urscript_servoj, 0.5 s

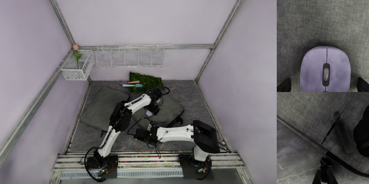R joints 76 101 61 -38 18 91, 147 9 29, 34 8 -93, -29 -94 -19, 8. L joints -49 131 113 -59 -2 -3, 357 -46 56, 16 -14 -98, -66 -75 0, 87. Camera -119 72 875, 64 -1 -77, -2 -100 0
servoj([1.3203, 1.7688, 1.0577, -0.6631, 0.3212, 1.5825]) # right
rq_move(232) # right
servoj([-0.8556, 2.2784, 1.9668, -1.0222, -0.0289, -0.0574]) # left
rq_move(11) # left

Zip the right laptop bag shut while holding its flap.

servoj([1.3227, 1.7660, 1.0596, -0.6295, 0.3432, 1.5811]) # right
rq_move(255) # right
servoj([-0.8549, 2.3147, 1.9399, -1.0456, -0.0281, -0.0567]) # left
rq_move(9) # left
